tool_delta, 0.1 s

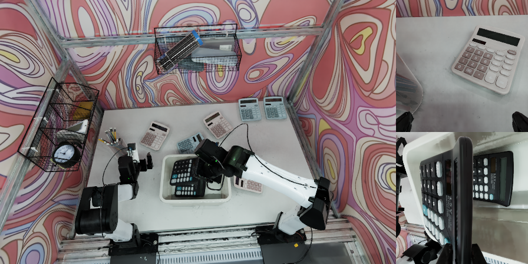R -15 772 323, -46 87 15, 86 49 -18, 14. L -312 917 491, -5 44 90, 100 2 5, 95. Camera 997, -2 83 56, 100 2 0

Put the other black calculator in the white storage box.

R498516542487499492486 L500500500
